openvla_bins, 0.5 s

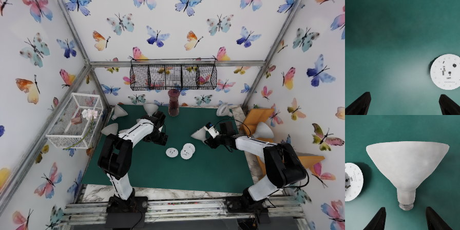R 236 160 944, -41 15 90, 77 -47 43, 55. L -97 169 898, 4 55 84, 97 18 -16, 92. Camera 885, 1 -66 -75

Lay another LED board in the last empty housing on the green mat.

128 128 128 128 128 128 154 179 133 134 99 144 147 254
